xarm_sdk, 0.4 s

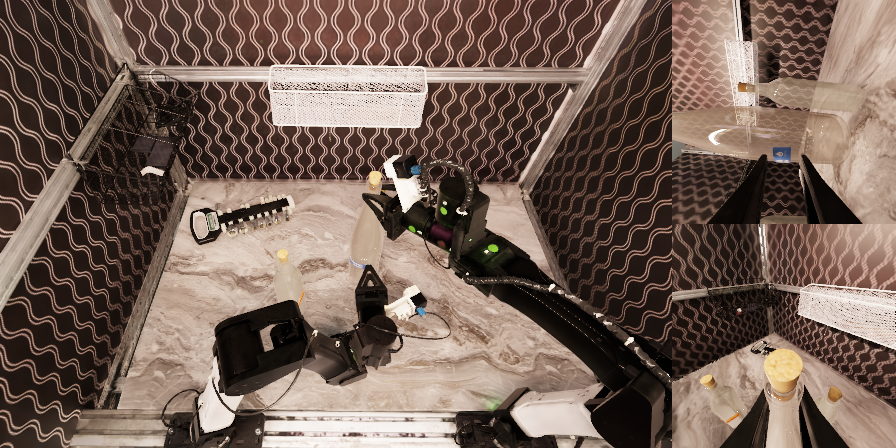R 350 -16 379, 69 71 -16, 72 -70 -1, 27. L 290 -22 171, 100 2 -1, 0 -11 -99, 36. Camera -125 54 892, 62 0 -79, 1 -100 0
right.set_servo_cartesian([349.6, -16.5, 378.8, -177.2, -80.6, 43.2])
right.set_gripper_position(247)
left.set_servo_cartesian([290.5, -21.7, 171.4, -90.4, -6.0, -88.5])
left.set_gripper_position(329)

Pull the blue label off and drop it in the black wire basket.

right.set_servo_cartesian([349.5, -16.4, 378.9, -177.3, -80.5, 43.2])
right.set_gripper_position(0)
left.set_servo_cartesian([300.4, -24.7, 173.4, -90.1, -6.6, -89.5])
left.set_gripper_position(331)
